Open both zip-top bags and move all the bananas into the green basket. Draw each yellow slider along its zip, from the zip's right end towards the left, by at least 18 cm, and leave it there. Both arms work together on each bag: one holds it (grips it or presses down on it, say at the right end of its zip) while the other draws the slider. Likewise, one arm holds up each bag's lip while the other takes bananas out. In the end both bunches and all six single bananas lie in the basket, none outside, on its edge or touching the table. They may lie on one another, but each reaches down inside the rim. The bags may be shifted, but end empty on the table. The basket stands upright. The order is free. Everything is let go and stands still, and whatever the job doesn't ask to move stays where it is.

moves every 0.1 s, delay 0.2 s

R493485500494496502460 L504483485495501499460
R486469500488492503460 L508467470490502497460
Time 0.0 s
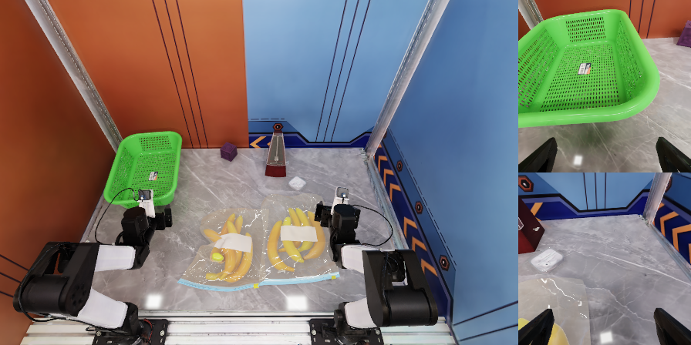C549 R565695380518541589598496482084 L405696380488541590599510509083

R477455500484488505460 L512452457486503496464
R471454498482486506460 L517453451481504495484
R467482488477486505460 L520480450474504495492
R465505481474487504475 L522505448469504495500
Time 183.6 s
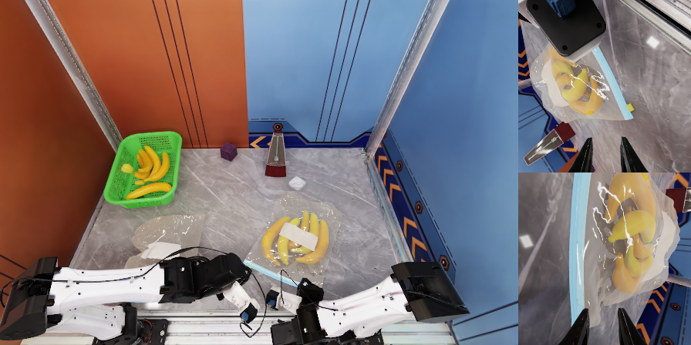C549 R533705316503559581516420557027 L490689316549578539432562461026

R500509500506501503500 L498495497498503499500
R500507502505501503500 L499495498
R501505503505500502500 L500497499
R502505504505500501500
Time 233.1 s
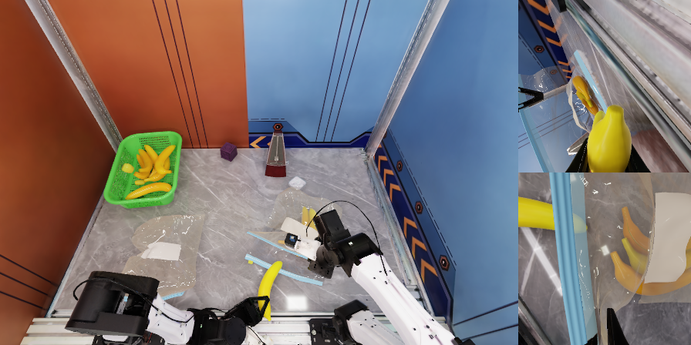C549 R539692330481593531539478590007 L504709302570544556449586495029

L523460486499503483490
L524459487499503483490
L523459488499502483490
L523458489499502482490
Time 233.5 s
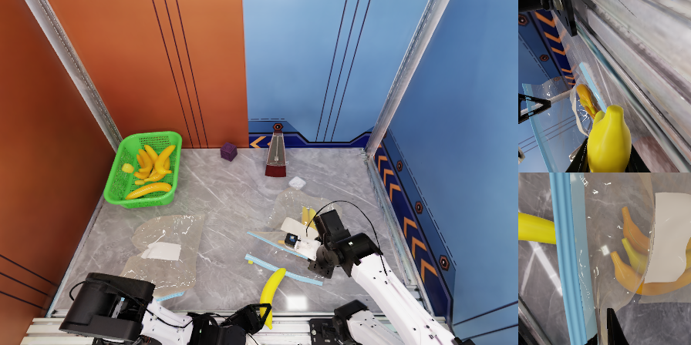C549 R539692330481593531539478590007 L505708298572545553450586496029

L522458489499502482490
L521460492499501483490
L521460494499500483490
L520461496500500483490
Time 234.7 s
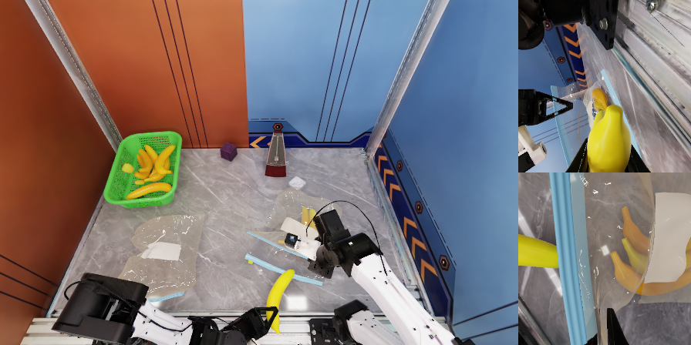C549 R539692330481593531539478590007 L510699295578535552460592497029

L503494499499500497490
L502496500
hold
hold
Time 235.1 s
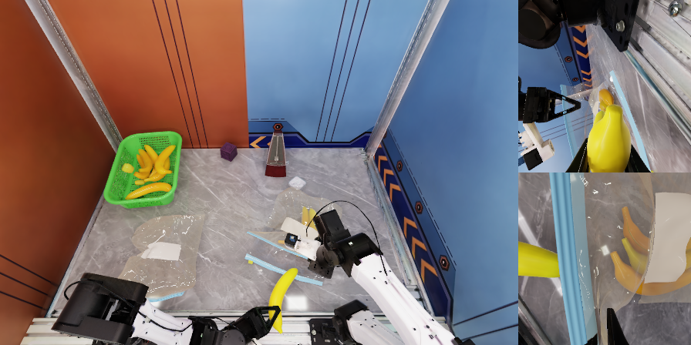C549 R539692330481593531539478590007 L511697294579533552463593496028

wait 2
L499488493499499500490
L498475485499497500490
L496465479498495500490
L495476485499495501490
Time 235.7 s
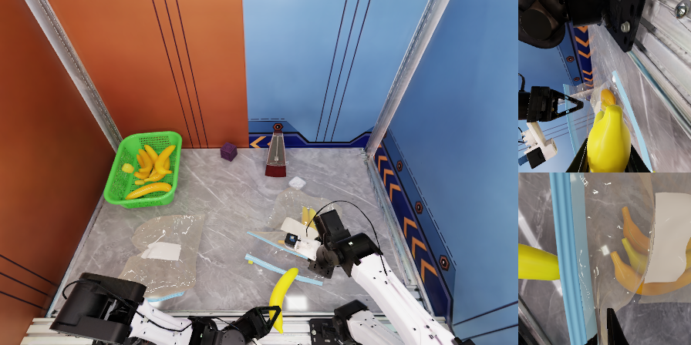C549 R539692330481593531539478590007 L512693292580532552465594496028

L488485492499493505490
L483490496500493508490
L482480493500493507490
L486481494500494504490
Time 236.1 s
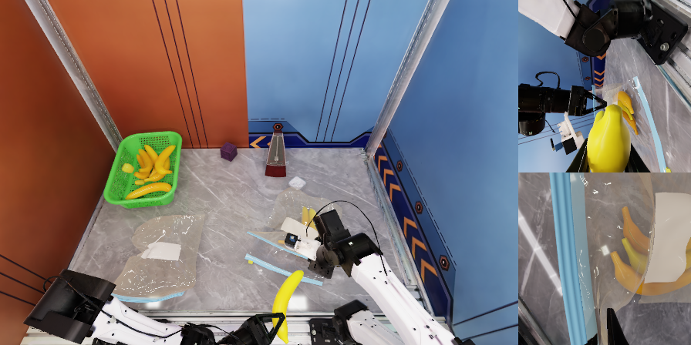C549 R539692330481593531539478590007 L512681286579530553469595493028

L484480499500493504490
L481483502500493506490
L479476502499493506490
L483480502499494504490
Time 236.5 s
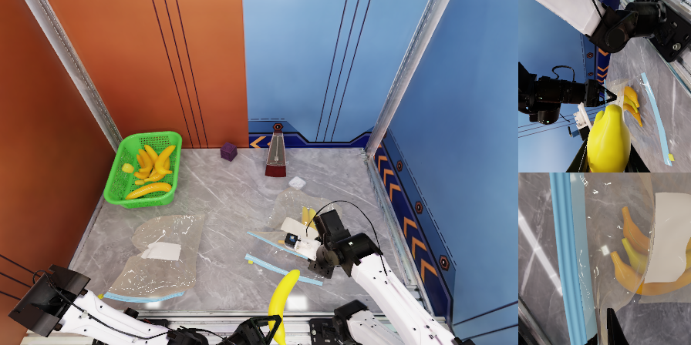C549 R539692330481593531539478590007 L509670283577530556471595489028

L481481508499493505490
L478484513499492507490
L476478516498491507490
L480482513499492505490
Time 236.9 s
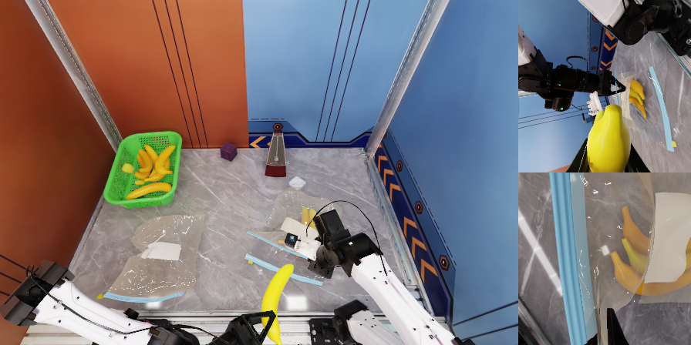C549 R539692330481593531539478590007 L505659284575531558472595484028

L479487521498490505490
L477493529498488508490
L475491534497487508490
L479492529497489506490
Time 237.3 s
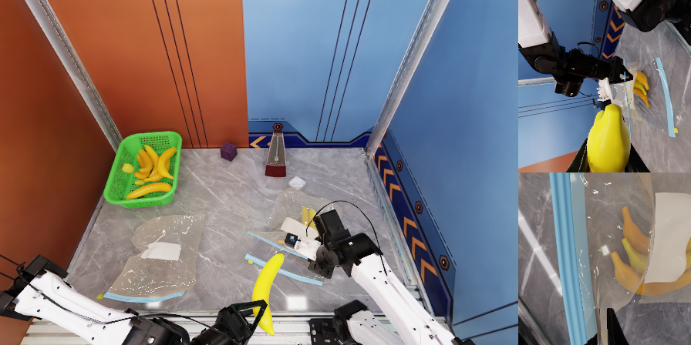C549 R539692330481593531539478590007 L500649289570534563474594477028

L479496532497488506490
L480503536497486508490
L479504542496484508490
L479506543495483508490
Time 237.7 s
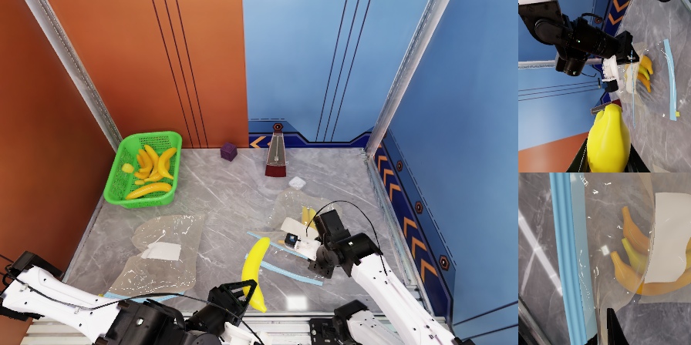C549 R539692330481593531539478590007 L494644300560538571477593470028

L479510542494483508490
L481512540494484508490
L482516539494485509490
L483519539494485509490
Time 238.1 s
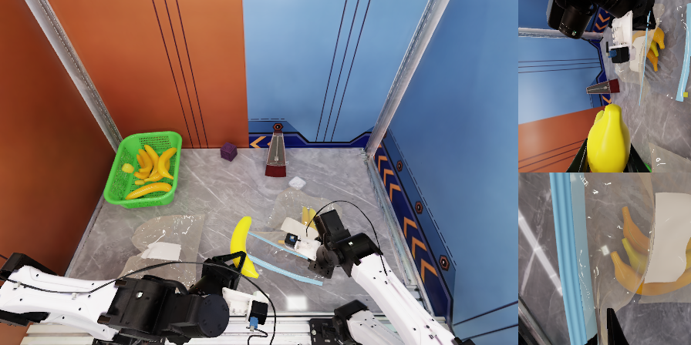C549 R539692330481593531539478590007 L489641312547541578482591462028

L484520538493485509490
L483520537493485508490
L483520537493485508490
L482520537493485508490
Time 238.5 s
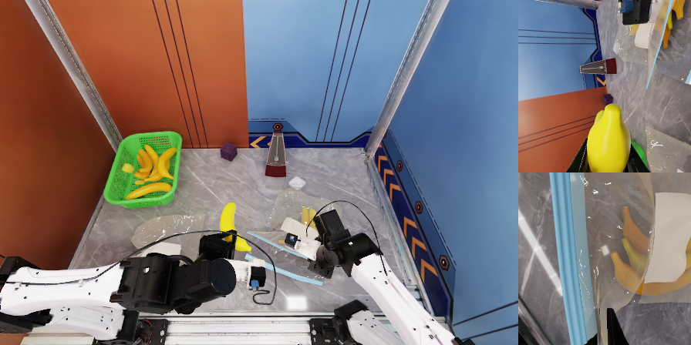C549 R539692330481593531539478590007 L483644327530547583487588454028

L481520537493485507490
L480520537492485507490
L478521538492485506490
L485518525493489506490
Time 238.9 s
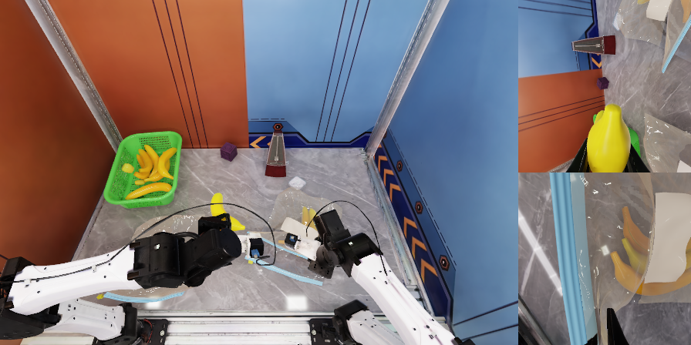C549 R539692330481593531539478590007 L476646341514552584494585448028

L485519524493490506490
L483519527493489505490
L477520535492486505490
L481518527493489505490
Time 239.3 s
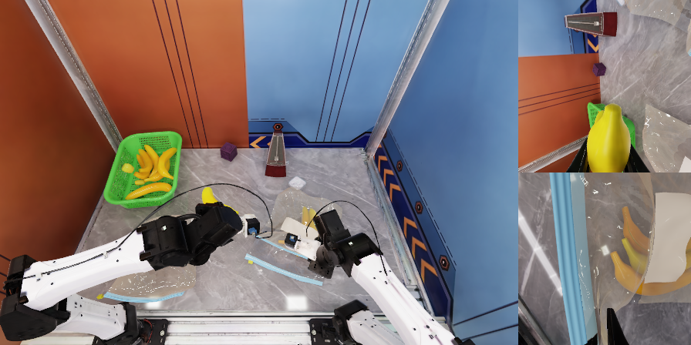C549 R539692330481593531539478590007 L472648348505555583499583445028

L482519525493490505490
L479519526492490504490
L474521533492487504490
L480519525493490505490
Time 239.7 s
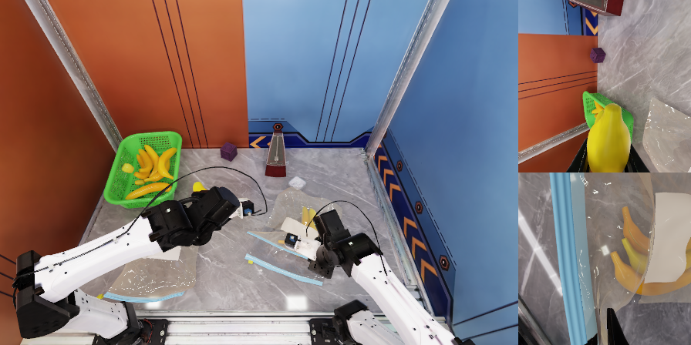C549 R539692330481593531539478590007 L465650358494558581506581442028

L481520524492491504490
L478521525492490504490
L471521532492487503490
L477521523493490504490
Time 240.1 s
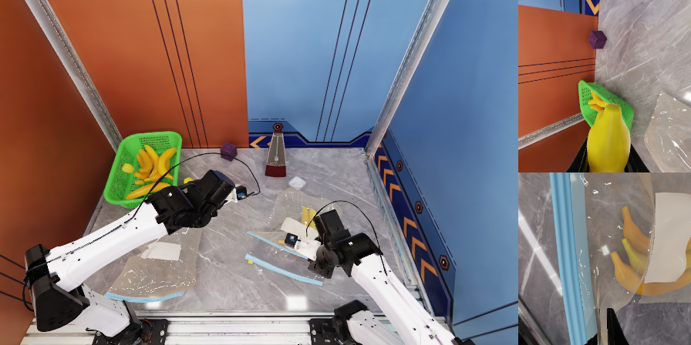C549 R539692330481593531539478590007 L458652368485561578513580441028

L478522522492491503490
L476522523493491503490
L470522529493489502490
L476521523493491503490
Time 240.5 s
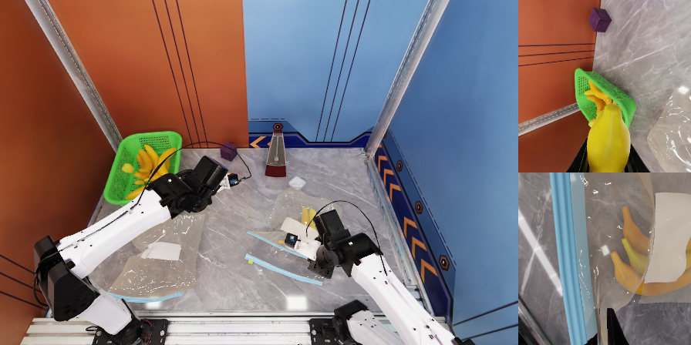C549 R539692330481593531539478590007 L450654376476563574520578441028

L478521522493492502490
L477521524494492502490
L469524528494490502490
L475522522494492502490
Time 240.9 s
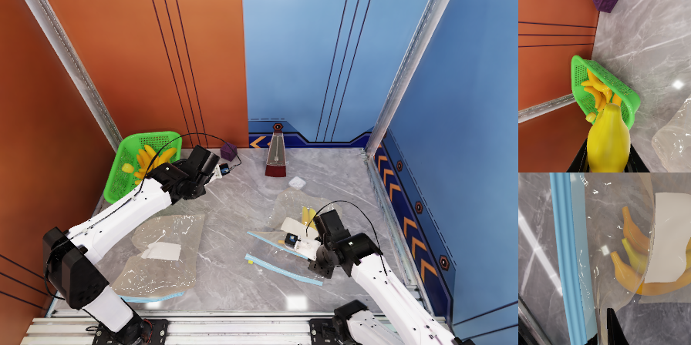C549 R539692330481593531539478590007 L442657384468565569527576441028

L476523521494493502490
L475523521494493501490
L468525526495491501490
L474524520495493501490
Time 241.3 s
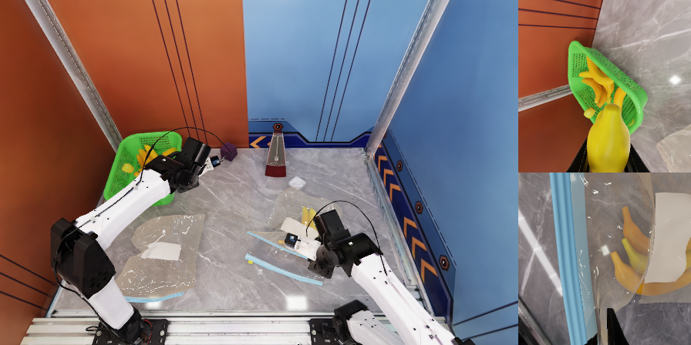C549 R539692330481593531539478590007 L432661393460566564534575444028

L475526519494493501490
L474526519494493500490
L467528523495491500490
L472527517495492501490
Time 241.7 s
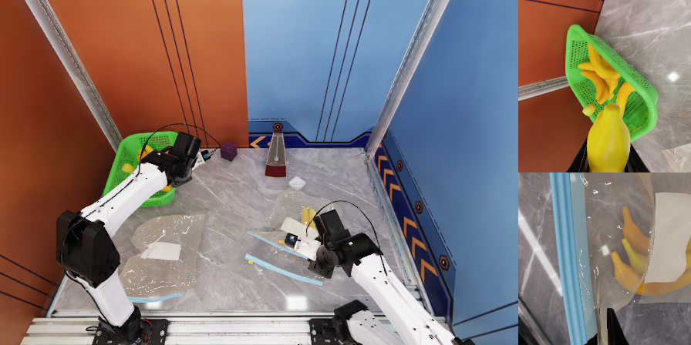C549 R539692330481593531539478590007 L424664398456566560539575446028

L473530516494493500490
L473531516495492500490
L467533519495491499490
L471531514495492499490
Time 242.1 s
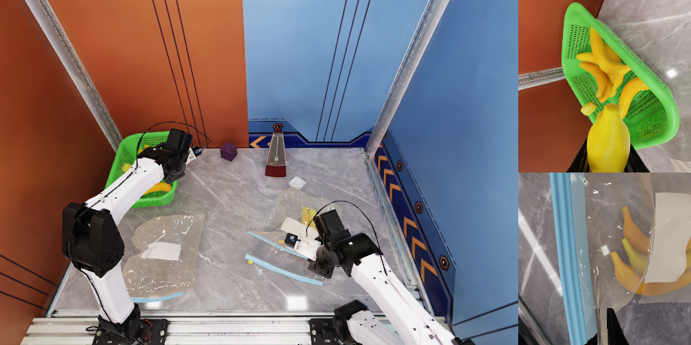C549 R539692330481593531539478590007 L413669405450567555545574450028

L473534513495492498490
L474536512496491498490
L469540514496490497490
L474536510495491498490
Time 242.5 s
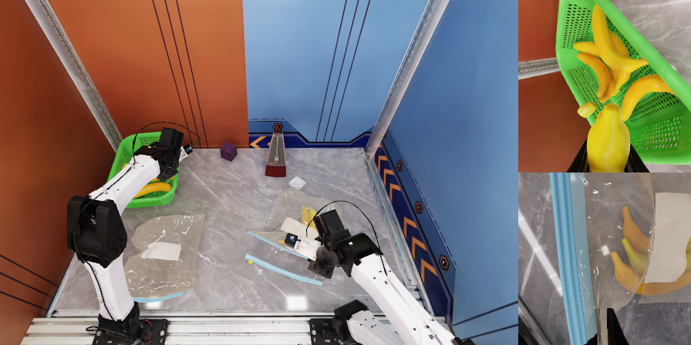C549 R539692330481593531539478590007 L406674409447568551549573453028

L475538508495491497490
L476539508496491496490
L481535506496493497490
L481536503496493497490
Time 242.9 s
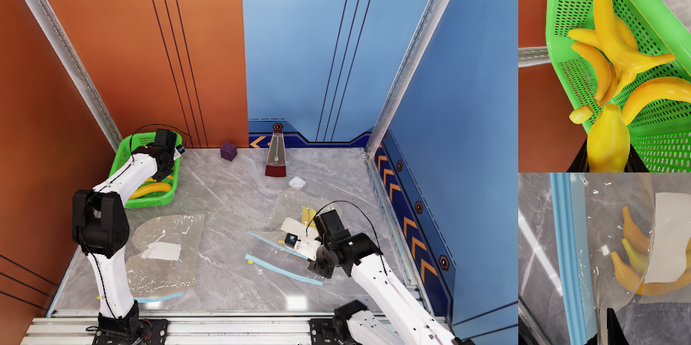C549 R539692330481593531539478590007 L396682413444570545556571457028

L484535502496493497490
L489529501496495497490
L493526499495496498490
L495522497495498498518
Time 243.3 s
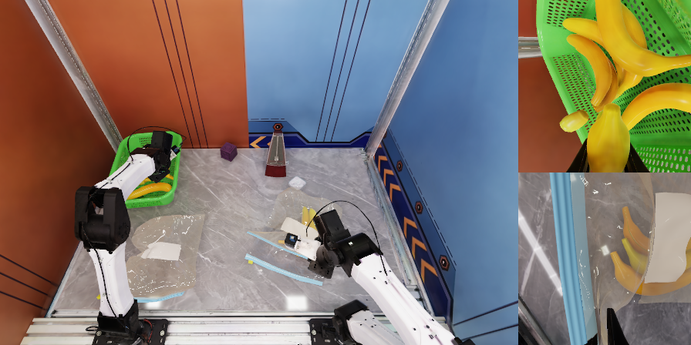C549 R539692330481593531539478590007 L393687414443571542559571461028

L497519497495498499518
L497519497495499499516
L497519496495499499500
L497518496495499499500
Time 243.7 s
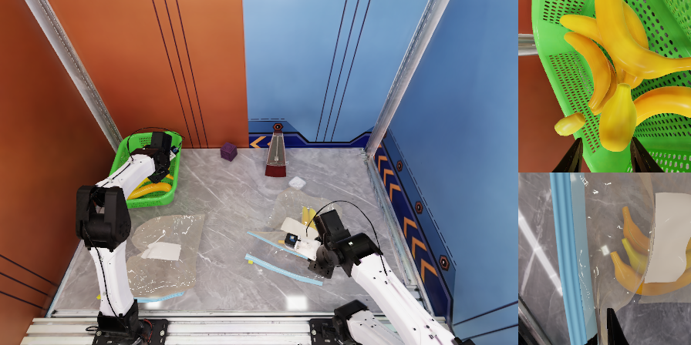C549 R539692330481593531539478590007 L392688414443571542560570462044

L497514496496499500500
L502501494497499500500
L508488492
L511474492
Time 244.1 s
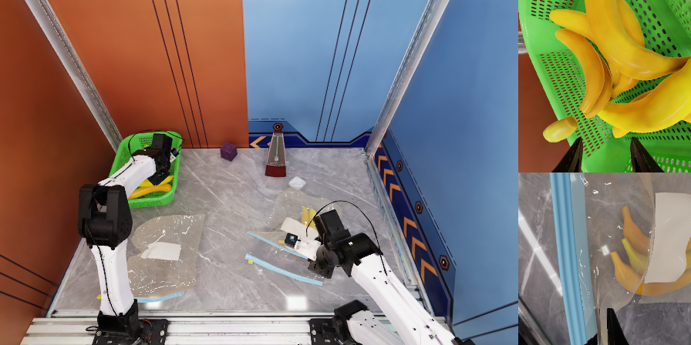C549 R539692330481593531539478590007 L391692414443573539561569460044

L513463494
L514454493500500501500
L514449491
L510461489
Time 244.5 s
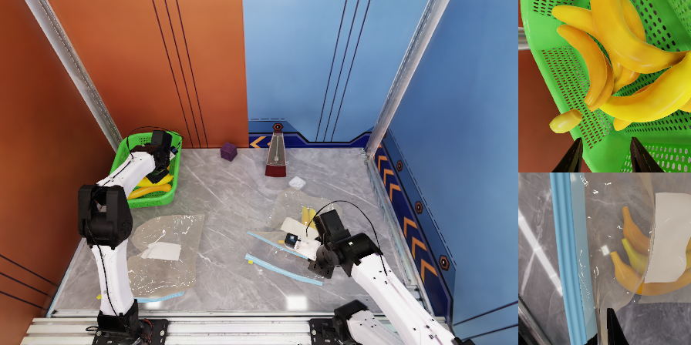C549 R539692330481593531539478590007 L393685413444574537562568461044

L508462486497500502500
L506463483496500502500
L508458484498500502500
L507473487498501502500
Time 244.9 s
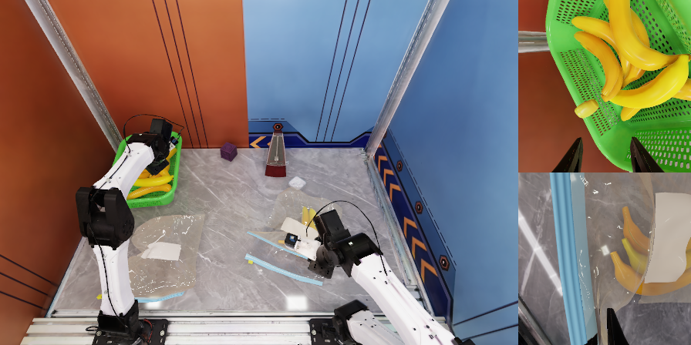C549 R539692330481593531539478590007 L396670412444574538563567462044

L506481485496501503500
L505483485496501503500
L506478488498501503500
L506479490
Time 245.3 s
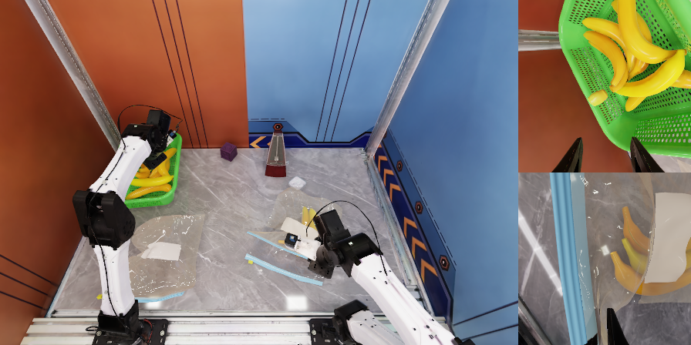C549 R539692330481593531539478590007 L397664410445574537563567460044

L505484490499501503500
L504488491499500503500
L504489491499500503500
L505486492
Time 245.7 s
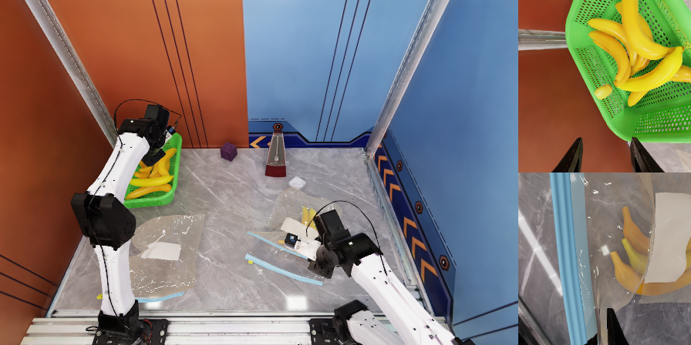C549 R539692330481593531539478590007 L398661409445574537563567460044

L505485493
L504487494
L503491495
L503495496499501503500
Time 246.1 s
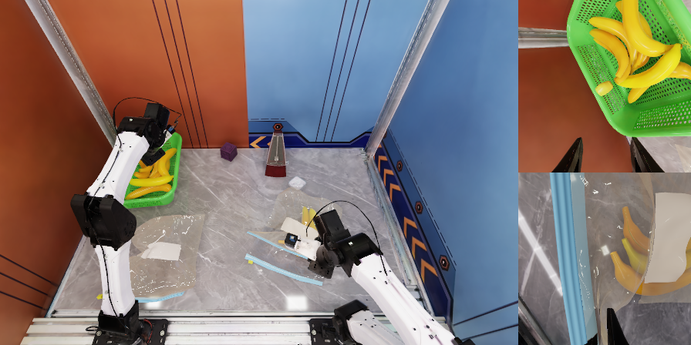C549 R539692330481593531539478590007 L398657407445574538563567461044

L503498497498501503500
L503498497499501503500
L503498498
L501498499
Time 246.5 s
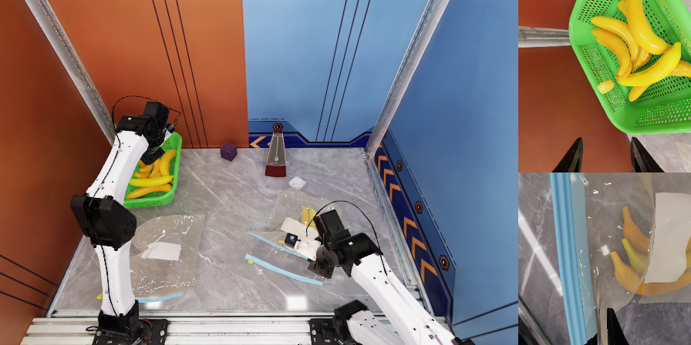C549 R539692330481593531539478590007 L399657407444574538562568460044

hold
L499499499
hold
hold
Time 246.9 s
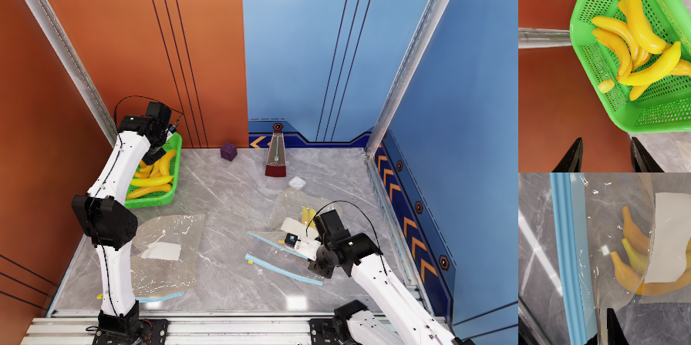C549 R539692330481593531539478590007 L399656407443573538561568460044

hold
L513497493499504500475
L527494488500507500475
L539491482500509500486
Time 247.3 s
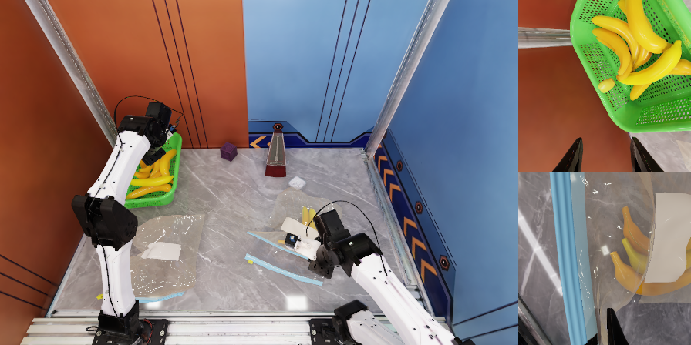C549 R539692330481593531539478590007 L401657406443573537560568458027

L532484484503508499500
L529477484505507498500
L528478482506507498500
L533480480505508499500
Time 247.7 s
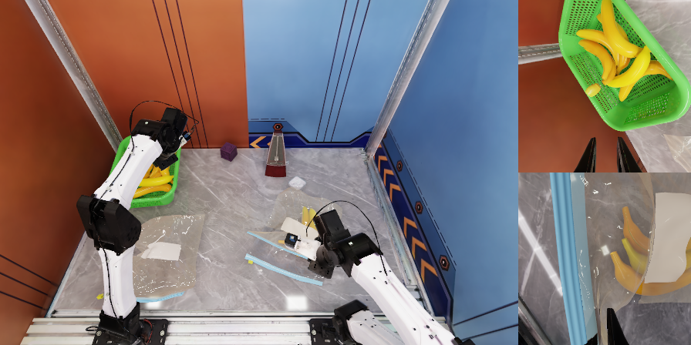C549 R539692330481593531539478590007 L413657402447574541555567450019

L528484484505507499500
L531484485506507498500
L529485483506507498500
L533483481507508498500
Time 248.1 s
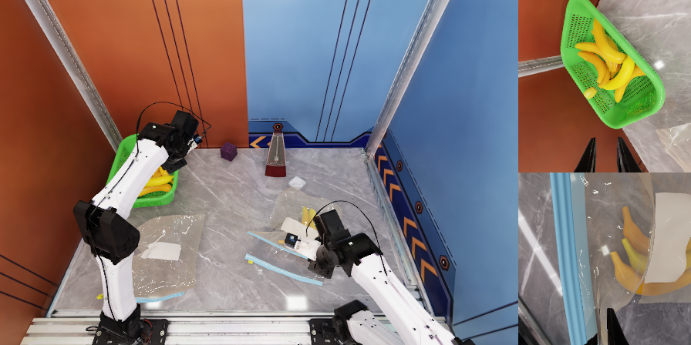C549 R539692330481593531539478590007 L423655397451573547549568445019

L527483485507507497500
L529482484508507497500
L529484483508508497500
L533485480508509497500
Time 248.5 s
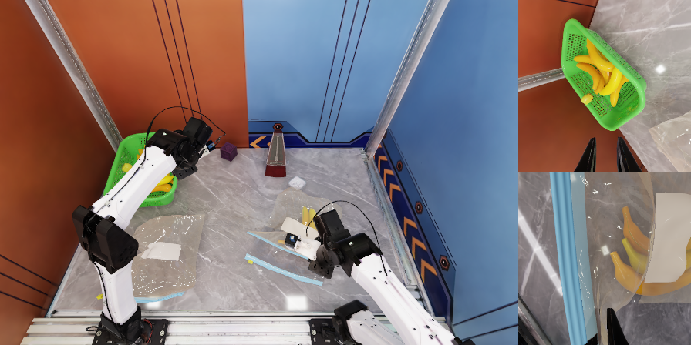C549 R539692330481593531539478590007 L434653392456572554543569442019

L527485484508507497500
L527484484508508496500
L527485482508508496500
L532486478508510497500
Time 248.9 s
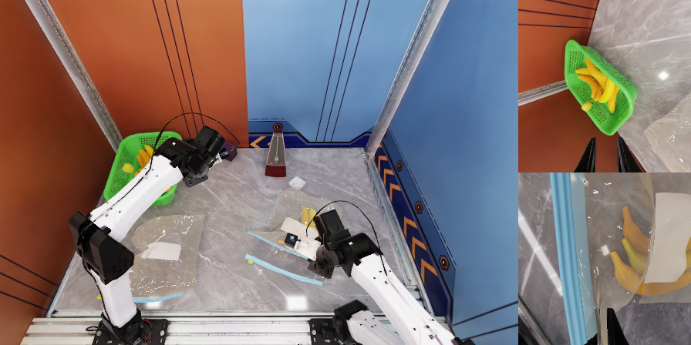C549 R539692330481593531539478590007 L445651385462570561535572440019

L526486483508508496500
L526487482508508496500
L526488480507509496500
L529488476507511497500
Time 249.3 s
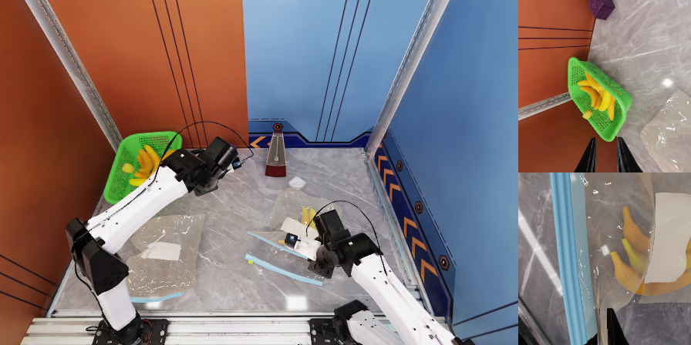C549 R539692330481593531539478590007 L455651379470568567529573439019

L525487480507509496500
L523489479507509496500
L523491477506510496500
L526492472506512497500
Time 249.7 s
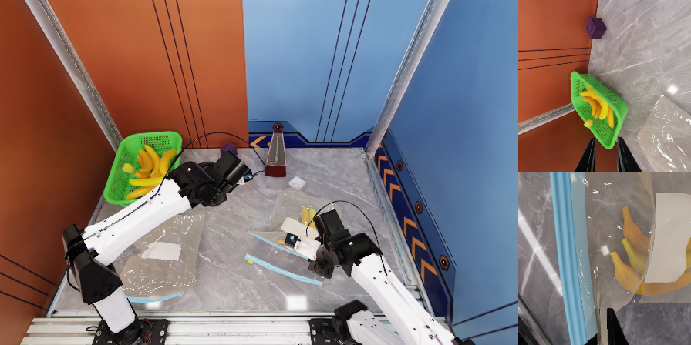C549 R539692330481593531539478590007 L464650372478565572522576438019

L522490477505510497500
L521492476505510497500
L520496474505511497500
L521499469504513498500
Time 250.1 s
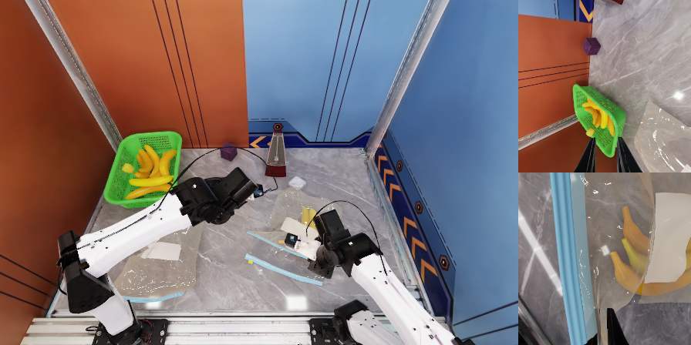C549 R539692330481593531539478590007 L473651362488563576512577438019

L518496475504510498500
L517497476504510498500
L516502474504511499500
L517507468503514500500
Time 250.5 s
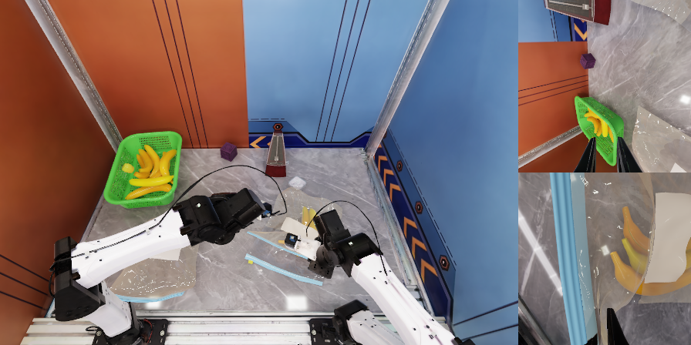C549 R539692330481593531539478590007 L480654352496562578502578438019

L514501476503511498500
L514503479503510498500
L515507478504511499500
L516514472504513501500
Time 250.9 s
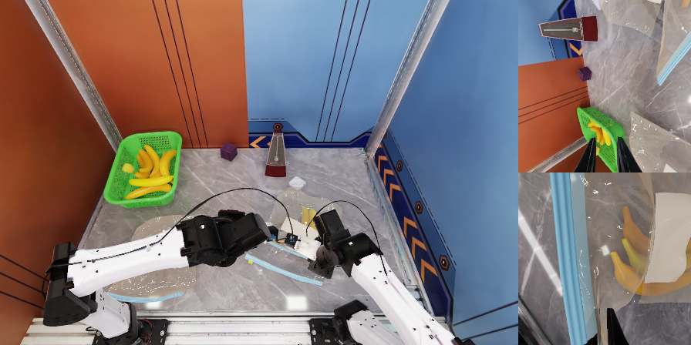C549 R539692330481593531539478590007 L484658344504562578491578439019

L513508479503511500500
L514510484504509499500
L515513486505509499500
L517522482505511501500
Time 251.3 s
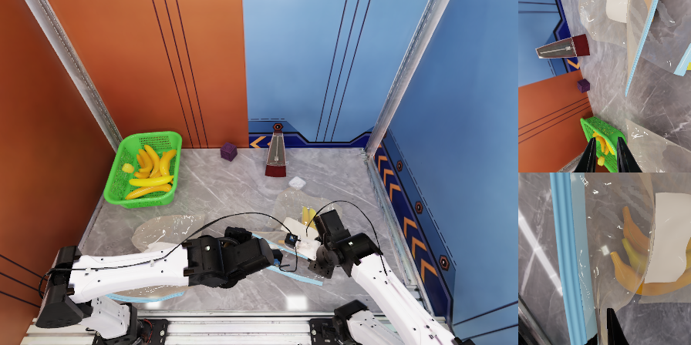C549 R539692329481593531539478590008 L489666335511561579478579442019

L516516485504510499500
L519518492505508498500
L521523498506506497500
L524532498507506499500
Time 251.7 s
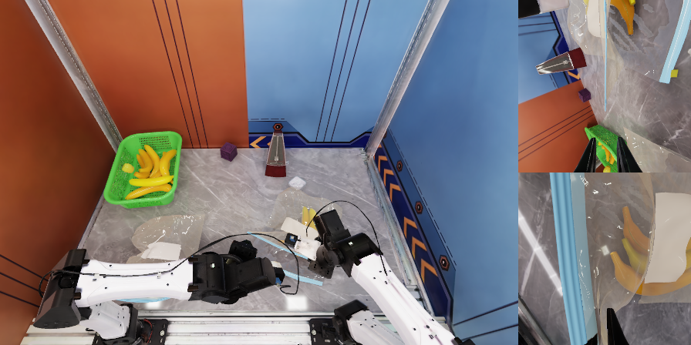C549 R539692329481593531539478590008 L492674331517559579469579448019

L521527498506505499500
L522526503506504496500
L523524508506502493500
L525530512507501493500
